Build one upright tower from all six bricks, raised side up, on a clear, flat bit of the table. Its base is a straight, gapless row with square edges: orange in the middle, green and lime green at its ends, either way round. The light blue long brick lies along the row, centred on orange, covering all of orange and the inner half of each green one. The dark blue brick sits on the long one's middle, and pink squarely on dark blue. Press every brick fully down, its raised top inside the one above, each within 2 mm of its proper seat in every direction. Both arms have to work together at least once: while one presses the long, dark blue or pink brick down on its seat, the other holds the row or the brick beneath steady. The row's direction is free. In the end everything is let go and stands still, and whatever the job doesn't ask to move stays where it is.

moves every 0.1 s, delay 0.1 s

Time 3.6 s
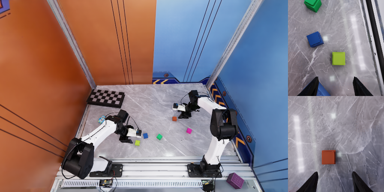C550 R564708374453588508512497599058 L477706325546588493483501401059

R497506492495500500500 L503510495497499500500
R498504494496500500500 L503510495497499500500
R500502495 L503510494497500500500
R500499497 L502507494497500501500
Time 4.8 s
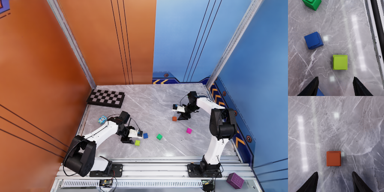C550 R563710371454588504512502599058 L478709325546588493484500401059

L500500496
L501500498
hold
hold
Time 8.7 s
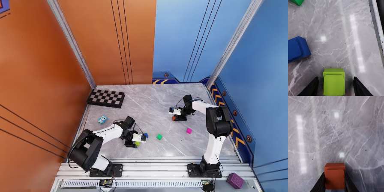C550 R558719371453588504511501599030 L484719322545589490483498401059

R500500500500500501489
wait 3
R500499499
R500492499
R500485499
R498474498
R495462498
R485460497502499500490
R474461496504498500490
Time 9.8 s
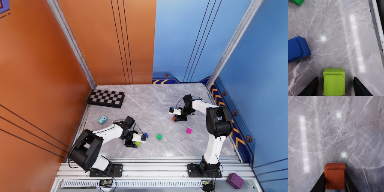C550 R557716370453588501511505599030 L484719322545589490483498401059

R464470491504497500490
R460479489503497500490
R460484489503498500490
R461487490503499499490
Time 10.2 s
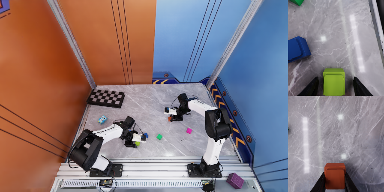C550 R545712365453588498505505600030 L484719322545589490483498401059

R461487490504500499490
R461487492505500499490
R461487493505500500490
R461486494506500500490
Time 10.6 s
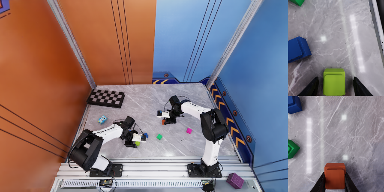C550 R533713359454589494501507600030 L484719322545589490483498401059

R462489495506501500490
R462491496506501501490
R467499501505502501490
R472507505505502501490
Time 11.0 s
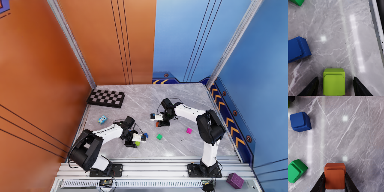C550 R521713354454589494498506600030 L484719322545589490483498401059

R479514508504503500490
R483518510504503500490
R488512509504502500490
R491507509504502500490
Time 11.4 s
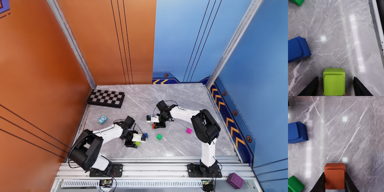C550 R515718354454589495498505600030 L484719322545589490483498401059

R494502508504501500490
R496501506503501500490
R497501504503501499532 L500500500500500499460
R498501504502501499532 L500500500500500499460
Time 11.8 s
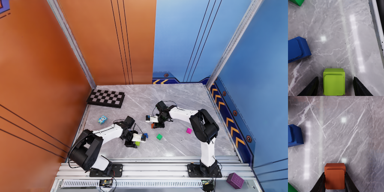C550 R514719355453588496499504600039 L484719322545589490483498401041

R498501503502501499522 L500500500500500499479
R498500504 L500501500500500500489
R498499503 L500501500500500500489
R498498503 L500501500500500500489
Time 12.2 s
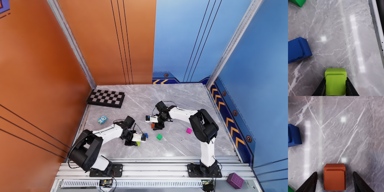C550 R514720355454589497499503600061 L484719322546588490483498401031

R499498502
R499498502
R504496501 L500497500
R509493501 L500493500
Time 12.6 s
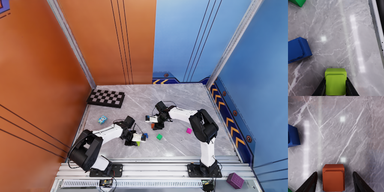C550 R514720356455589498500502600061 L484719322546588490483498401031

R520486501 L500480500
R529479500 L500467501
R533469496501501501500 L501459508
R529460493502503502500 L501460511498498500490
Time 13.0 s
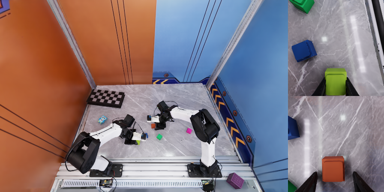C550 R519720356456590498501503600061 L484713323547588492483500401031

R521461481501508502500 L501472517496497502490
R516467472500514502500 L500481522495495502490
R515475464499520501500 L501493529495494502490
R512478463500525500500 L502500534495493502490
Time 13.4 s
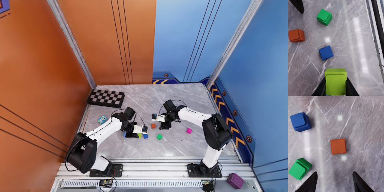C550 R526710351455589503511502599061 L487702331547588495486502401031

R509478467501528501500 L504503537496493502490
R509477472502530502500 L505503540497493501490
R510478474502531502500 L505508539497493501490
R511479474502532502500 L504513538498493501490
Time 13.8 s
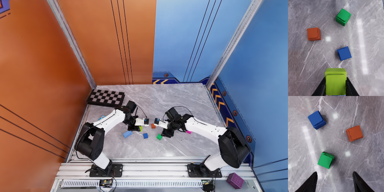C550 R529705337458590512533502594061 L489702343547588496492500400031

R509487478502529502500 L505522533498493501490
R509494483502527501500 L507526529499494501490
R508499492501520500500 L505520521500495500490
R504507502501514501500 L508517516501496500490
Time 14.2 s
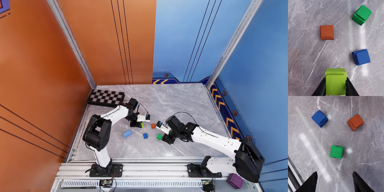C550 R531703327463590523556502583061 L491709352546589495497496400031

R500510508502510502500 L511513513502497500490
R497513509503506502500 L513515511
R495511508503504502500 L511515508
R493508508503502502500 L511513506
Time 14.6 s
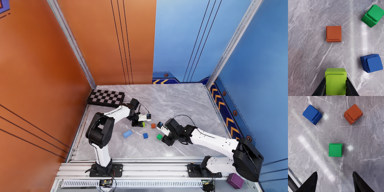C550 R531707328466591525561502579061 L493712354547588497499497400031

R493504508504501502500 L509510506
R494504508503501502500 L508509506
R495505507503501502500 L507510505
R495505507503501502500 L507510505
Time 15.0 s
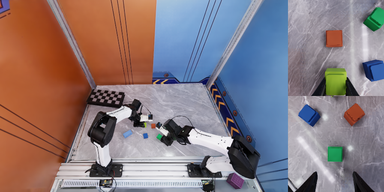C550 R530710329466590525562501578061 L496714355548588497499497400031

R497503506503501502500 L505508505
R497501505503500502500 L504508505
R497499504503500502500 L504507505
R498499504 L503507505
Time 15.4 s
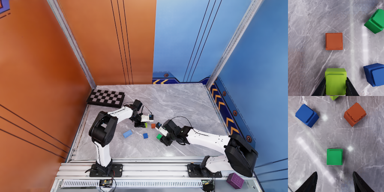C550 R529712330465590526562502578061 L498715355548588497500497400031

R499499503 L502507505
R499499503 L501506505
R499498503 L500506505
R500498503 L500506505
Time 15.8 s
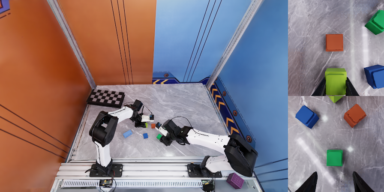C550 R529712330465590527562501578061 L498715355548588497500497400031

R500499502 L500506505
R500499502 L500505504
R500498502 L500503502
R500498502
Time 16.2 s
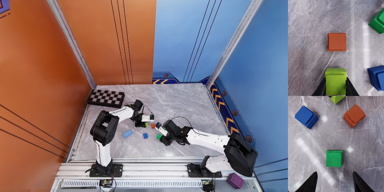C550 R529712330465589527563501578061 L498716356546589498500498400031

R500498501
R500498501
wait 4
L502501499
L504501499
L508502498499499501490
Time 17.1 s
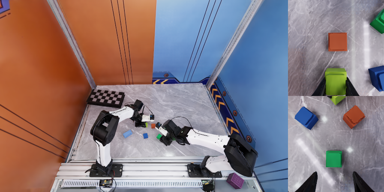C550 R529712331464589528563501578061 L498716356546589498500498400031

L511503498
L513504498
L512504498
L509503500500498501490
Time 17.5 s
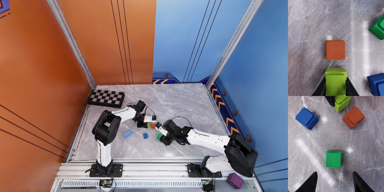C550 R529712331464589528562501578061 L503718355545589497500497400031

L508502502
L507502503
L506502502
L505503501
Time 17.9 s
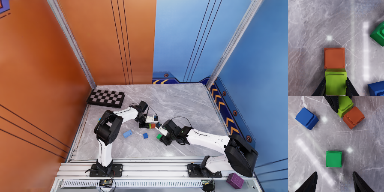C550 R529712331464589528562501578061 L505718355545589498501497400031

L505502501
L504501502
L504501502
L502501501
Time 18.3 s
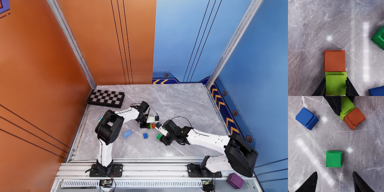C550 R529712331464589528562501578061 L506719355545589498501497400031

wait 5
L500501500
L500500501
L501500501
hold
L501500500
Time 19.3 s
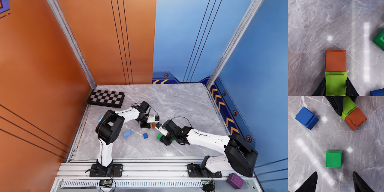C550 R529712330464589528562501578061 L507719355545589499502498400031

hold
hold
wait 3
L500500500500500500532
L500501500500500500532
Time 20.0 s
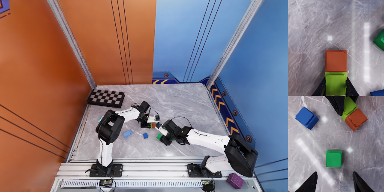C550 R529712330464589528562501578061 L507719355545589499502498400040

L500501500500500500522
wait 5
L499499500
hold
L493496500
L486493499
R499501501 L476485499
R498503501 L468478498
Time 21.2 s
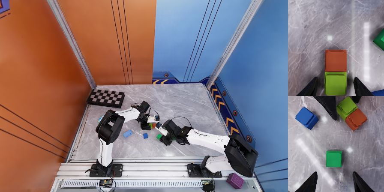C550 R529712330464589528562501578061 L507719355544590498502497400061

R496509504 L464469495
R493516507500501500500 L466465491
R492521508 L465471482
R491523508 L464479476498503498500
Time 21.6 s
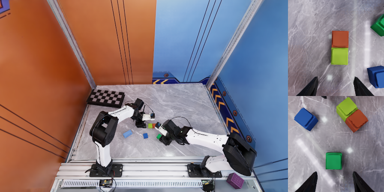C550 R528714331464589528562501578061 L497712357544590501504499400061

R493517507 L461485471498502498500
R495513506 L461487471498502497500
R497509504 L464486472499503497500
R499508502 L469486475499503496500
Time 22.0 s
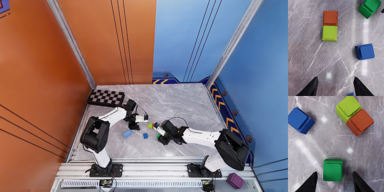C550 R526717333464589528562501578061 L483708350543590501505498400061

R500508500 L476489478499504496500
R501509500 L481491479499503497500
R502509500 L484492480499503497500
R502509499 L486492481499503497500
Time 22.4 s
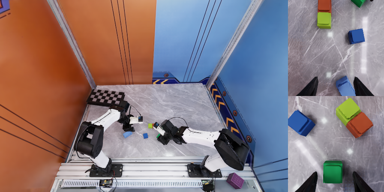C550 R525717334463588529562501578061 L476706346544590501504499400061

R502508499 L488492484499502496500
R502506499 L490493485499502496500
R503505498 L492494486498502496500
R503504498 L493494486498502496500
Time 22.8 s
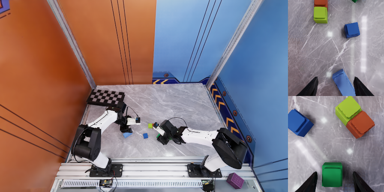C550 R525718334464589529563500578061 L473706344544590501503499400061

R502502498 L493493486499501496500
L493493486499501496500
L495493488499501497500
L498494490499501497500
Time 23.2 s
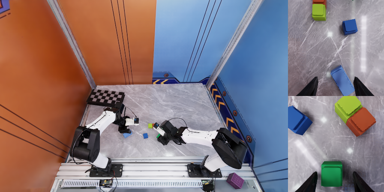C550 R526719334464589528563501578061 L471705343544590501503499400061

L499495490499501497500
L500495491499501497500
L500495491499501497500
L500495491499501497500
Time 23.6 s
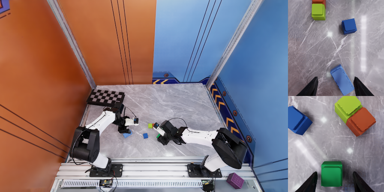C550 R526719334464589528563501577061 L471705343544590501502499400061

L500496492499500497500
L500497495
L500499497
hold
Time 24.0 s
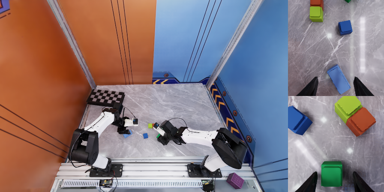C550 R526719334464589528563501577061 L470703341547588500502499400061

hold
hold
hold
R500500500500501500460 L498500500500498500500
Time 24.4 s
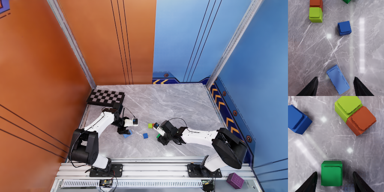C550 R526719333465589528563501577061 L471703341547588499502498400061

R500500500500501500460 L495499499500495500500
R499499501500501500475 L489496496500488500500
R499500500500500500488 L484493494500481500500
R499499500500500500488 L481491493500476500500
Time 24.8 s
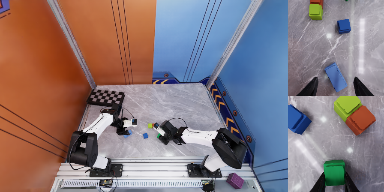C550 R526719333465589528564501577031 L468703339547588502508498400061

R499499501501500500488 L479491493500473501500
R499491501 L478493494499472501500
R499484501 L476494495499471502500
R500473503500498501490 L479502498499474503500
